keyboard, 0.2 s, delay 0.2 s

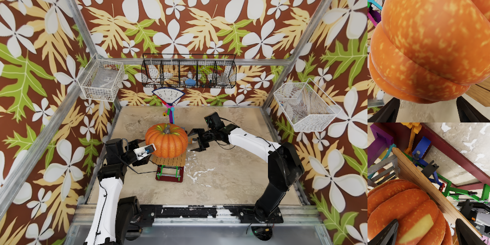R 37 714 433, -76 65 7, 28 42 -87, 75. L -188 678 380, 46 53 71, 39 60 -70, 75. Camera 881, 0 78 63, 100 0 0

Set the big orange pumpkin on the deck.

-
